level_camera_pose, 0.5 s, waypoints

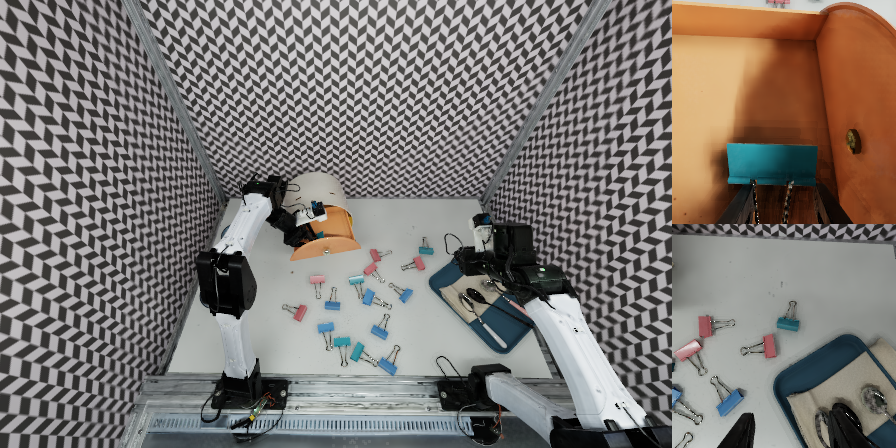R 346 628 398, -6 72 70, 100 0 9, 46. L -78 682 485, 65 76 -4, 12 -16 -98, 35. Camera 880, -1 78 63, 100 1 0
R586657349494572570600500509046 L480671371565576496512484402035

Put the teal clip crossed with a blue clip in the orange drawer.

R586657349494572569600499510046 L481669372565576499511490401032
